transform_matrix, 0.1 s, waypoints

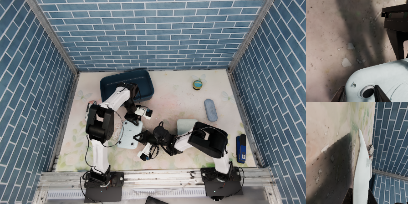R 205 138 60, 24 91 -34, 5 34 94, 14. L 297 126 74, -37 -26 -89, -90 35 26, 36. Camera -112 43 980, 51 -1 -86, -4 -100 -1
right matrix: -0.970 0.046 0.240 0.205 0.241 0.344 0.908 0.138 -0.041 0.938 -0.344 0.060; gripper: 0.014
left matrix: -0.246 -0.898 -0.366 0.297 -0.898 0.353 -0.263 0.126 0.366 0.263 -0.893 0.074; gripper: 0.036

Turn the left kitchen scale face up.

right matrix: -0.968 0.045 0.245 0.205 0.246 0.341 0.907 0.138 -0.043 0.939 -0.341 0.060; gripper: 0.000
left matrix: -0.249 -0.897 -0.365 0.297 -0.897 0.355 -0.261 0.127 0.364 0.263 -0.893 0.074; gripper: 0.052
